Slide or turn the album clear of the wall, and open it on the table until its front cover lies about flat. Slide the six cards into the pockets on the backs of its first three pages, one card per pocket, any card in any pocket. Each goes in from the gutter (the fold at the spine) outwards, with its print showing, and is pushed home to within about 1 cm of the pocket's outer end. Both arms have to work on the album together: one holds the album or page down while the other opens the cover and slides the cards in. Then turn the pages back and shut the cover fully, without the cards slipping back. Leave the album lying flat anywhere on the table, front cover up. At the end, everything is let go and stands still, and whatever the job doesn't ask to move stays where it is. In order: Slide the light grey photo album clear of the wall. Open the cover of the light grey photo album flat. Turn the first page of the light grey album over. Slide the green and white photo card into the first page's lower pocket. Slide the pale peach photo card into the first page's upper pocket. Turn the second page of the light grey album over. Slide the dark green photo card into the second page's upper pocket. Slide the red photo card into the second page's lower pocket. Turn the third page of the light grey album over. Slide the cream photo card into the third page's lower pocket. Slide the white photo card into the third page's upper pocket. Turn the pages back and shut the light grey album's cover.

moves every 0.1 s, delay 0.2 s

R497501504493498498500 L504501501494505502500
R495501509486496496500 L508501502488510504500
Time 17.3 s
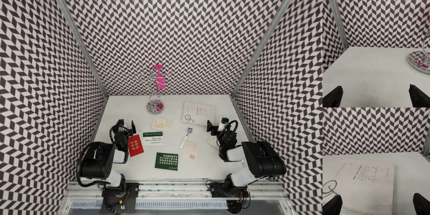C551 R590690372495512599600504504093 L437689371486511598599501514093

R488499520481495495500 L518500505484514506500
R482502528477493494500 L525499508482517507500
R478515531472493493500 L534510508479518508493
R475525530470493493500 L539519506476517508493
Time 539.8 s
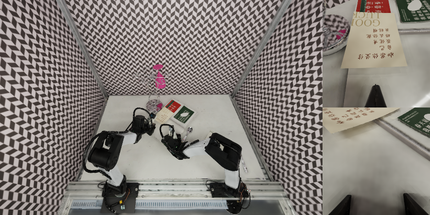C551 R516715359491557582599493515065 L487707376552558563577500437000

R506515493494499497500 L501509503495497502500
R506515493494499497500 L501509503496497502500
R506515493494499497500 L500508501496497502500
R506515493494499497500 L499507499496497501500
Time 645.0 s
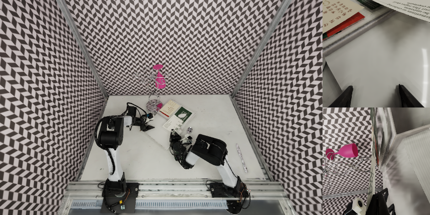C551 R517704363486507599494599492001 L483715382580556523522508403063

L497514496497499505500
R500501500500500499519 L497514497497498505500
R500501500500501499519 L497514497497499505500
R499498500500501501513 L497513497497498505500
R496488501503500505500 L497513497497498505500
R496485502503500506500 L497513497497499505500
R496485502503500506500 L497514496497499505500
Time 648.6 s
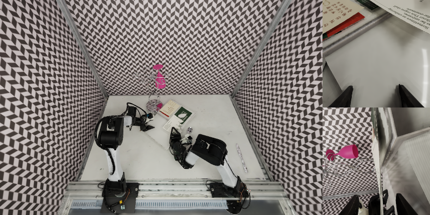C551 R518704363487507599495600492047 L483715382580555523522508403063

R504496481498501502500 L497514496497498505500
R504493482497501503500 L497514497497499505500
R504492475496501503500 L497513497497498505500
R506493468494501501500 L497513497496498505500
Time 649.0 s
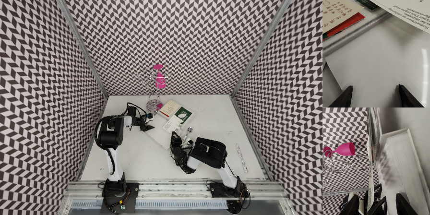C551 R518707356486510599497599490047 L483715382580555523522508403063

R502488468494501500500 L497514497496498505500
R498482472493502499500 L497513497496498505500
R497482482494501491500 L497514497496498505500
R498487489495499483500 L497514497496498505500
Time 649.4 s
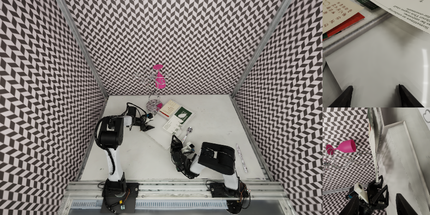C551 R518702346484513598495599486047 L483715382580555523522508403063

R497493493496497476500 L497514496496498505500
R496497494496495471500 L497513497496498505500
R492496494496493470492 L497514497496498505500
R490494495496493470492 L497514497496498505500
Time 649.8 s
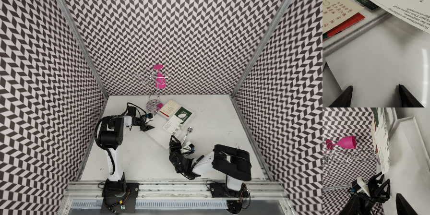C551 R515696343484518597506598483047 L483715382580555523522508403063

R488496496496492470489 L497514497496498505500
R487498495496491470493 L497514497496498505500
R487501496496490470490 L497514497496498505500
R486501496496490470493 L497514497496498505500
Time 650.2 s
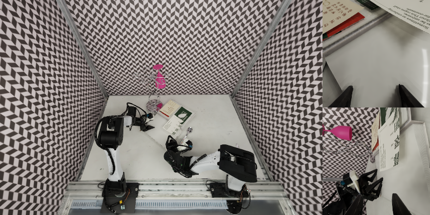C551 R512694343485524596532593482035 L483715382580555523522508403063

R485502497495490470490 L497513497496498505500
R485505497495490470493 L497514496496498505500
R486510497495490469489 L497514497496498505500
R487515497495490467493 L497514497496498505500
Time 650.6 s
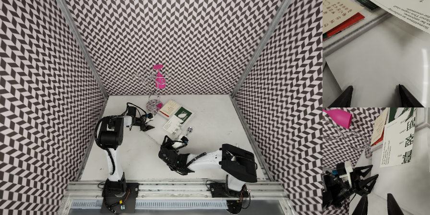C551 R507692343484530594555582483023 L483715382580555523522508403063

R488516497495490467491 L497514497496498505500
R488514498495490468495 L497513497496498505500
R489514498495490469490 L497514497496498505500
R490514498495490469493 L497514497496498505500
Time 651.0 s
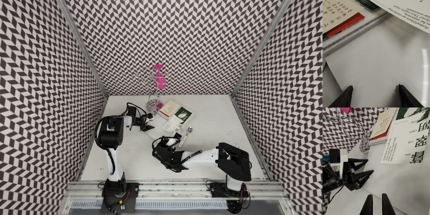C551 R502693344486537592576564486009 L483715382580555523522508403063

R492514498495491469500 L497513497496498505500
R493514498495491469500 L497513497496498505500
R495514497495491469500 L497513497496498505500
R497515497495491469500 L497514497496498505500
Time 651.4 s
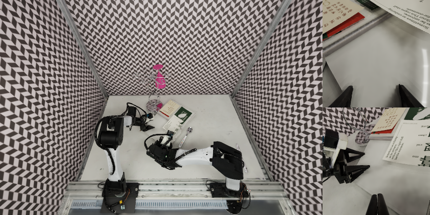C551 R498695345489543590591541491000 L483715382580555523522508403063

R500514496495491469500 L497513497496498505500
R502514496495491470500 L497514497496498505500
R507517500494493477500 L497514496496498505500
R511520505494495485500 L497513497496498505500
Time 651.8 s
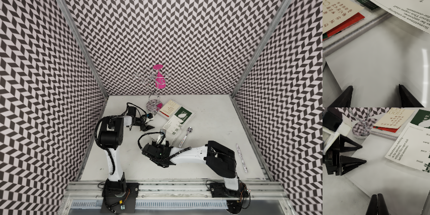C551 R496698345494547588599516498000 L483715382580555523522508403063

R514522510493497491500 L497514497496498505500
R517525513493499494500 L497514497496498505500
R517525514493499496500 L497514497496498505500
R515523514493499498500 L497514496496498505500
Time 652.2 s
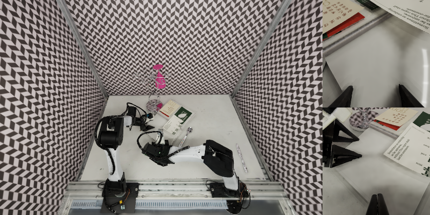C551 R498702347497552586600502503000 L483715382580555523522508403063

R512521513492499499500 L497514497496498505500
R511518512493499500500 L497514497496498505500
R508514508494499500500 L497514497496498505500
R508513505494498500500 L497513497496498505500
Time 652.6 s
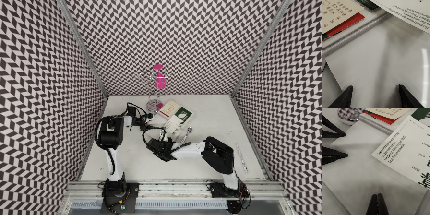C551 R503707352499557582600500502000 L483715382580555523522508403063

R506510504495498500500 L497514496496498505500
R507509505495499500500 L497514497496498505500
R507506505496500500500 L497514497496498505500
R507505505496500500500 L497514497496498505500
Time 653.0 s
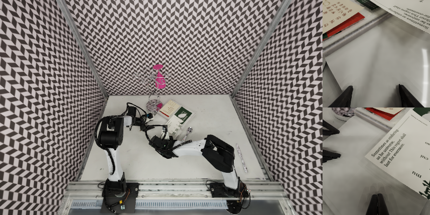C551 R505710355498560580600499503000 L483715382580555523522508403063

R507504505 L497514496496498505500
R506504504 L497514497496498505500
R505503502 L497514497496498505500
R503503500 L497514497496498505500
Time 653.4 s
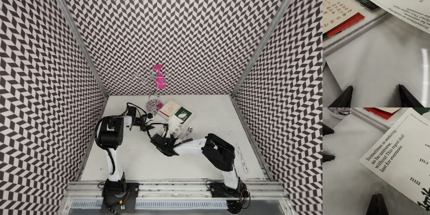C551 R506710357498562579600499503000 L483715382580555523522508403063

R502502499 L497514496496498505500
R503502499 L497514497496498505500
R503502499 L497514497496498505500
R503501499 L497513497496498505500
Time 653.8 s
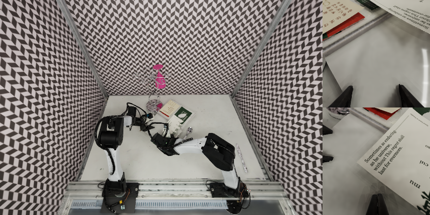C551 R507711357498562578600499503000 L483715382580555523522508403063

L497514497496498505500
L497514497496498505500
L497514497496498505500
R501498499 L497514497496498505500
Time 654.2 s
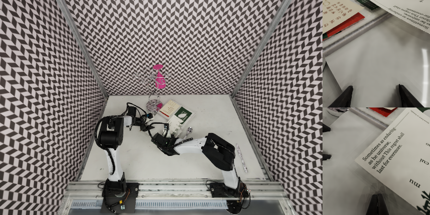C551 R507712357498563578600499503000 L483715382580555523522508403063

R501498500 L497514497496498505500
R501498500 L497514496496498505500
R500497500 L497514497496498505500
R500497500 L497514496496498505500
R500495499 L497514497496498505500
R500493499 L497514497496498505500
R501494500 L497514497496498505500
R501495502 L497513497496498505500
R501497502 L497514497496498505500
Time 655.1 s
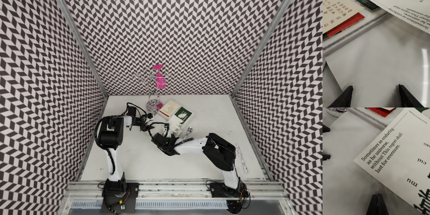C551 R508711357498563577600499503000 L483715382580555523522508403063

L497514497496498505500
L497514497496498505500
L497514497496498505500
L497514497496498505500
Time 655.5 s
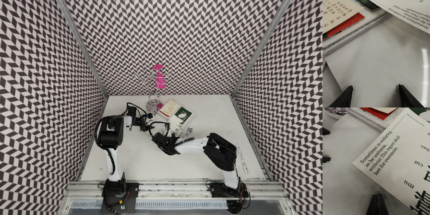C551 R508710357498563578600500503000 L483715382580555523522508403063

L497513497496498505500
L497514496496498505500
L497514497496498505500
L497514497496498505500
L497514497496498505500
L497514497496498505500
L497514497496498505500
L497513497496498505500
R501501502 L497513497496498505500
R503502504 L497514496496498505500
R504502506 L497514496496498505500
R505501507 L497514497496498505500
R505501507 L497514497496498505500
R505501506 L497514497496498505500
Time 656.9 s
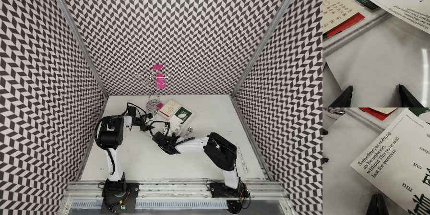C551 R509710358499564577600499503000 L483715382580555523522508403063

R506501508 L497514497496498505500
R507502510 L497514497496498505500
R508501511 L497514497496498505500
R506501510 L497514497496498505500
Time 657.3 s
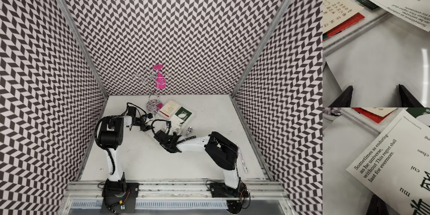C551 R511710360499564577600498503000 L483715382580555523522508403063

R505501508 L497513497496498505500
R503501508 L497514497496498505500
R504501508 L497513497496498505500
R504501508 L497513497496498505500
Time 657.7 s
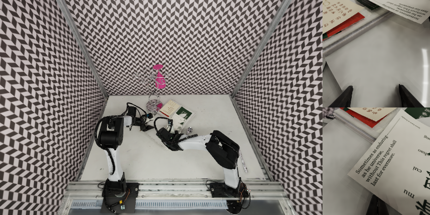C551 R514710364499564577600498503000 L483715382580555523522508403063

R503500506 L497514497496498505500
R501501503 L497514497496498505500
L497514497496498505500
L497514496496498505500
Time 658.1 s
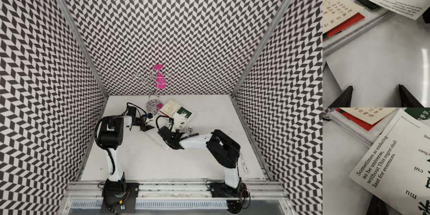C551 R515710365499564577600498503000 L483715382580555523522508403063

L497514497496498505500
L497513497496498505500
L497513497496498505500
L497514497496498505500
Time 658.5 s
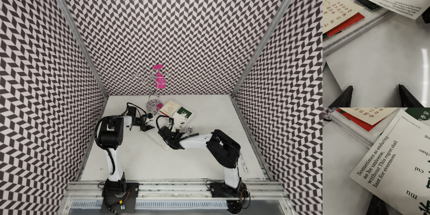C551 R515710366499564577600499503000 L483715382580555523522508403063

L497514496496499505500
L497514497496498505500
L497514497496498505500
L497514497496498505500
